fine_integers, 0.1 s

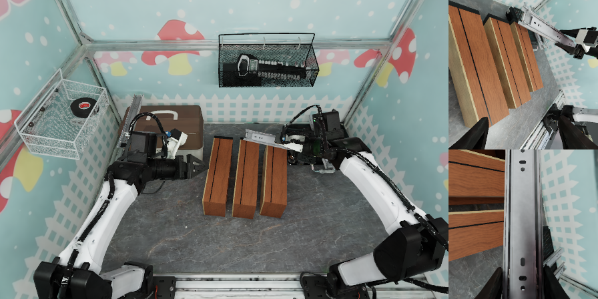R 401 -194 245, 65 25 -72, 76 -24 60, 41. L 287 133 268, 36 -79 -49, -37 -61 70, 72. Camera -127 57 873, 63 -1 -78, 0 -100 1
40127,-19449,24546,20445,17613,10259,4050,28703,13330,26784,21396,-2189,6271,7168

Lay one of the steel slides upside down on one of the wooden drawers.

38996,-15034,30342,15542,19763,12903,0,28733,12834,27020,19688,-1593,4574,7196
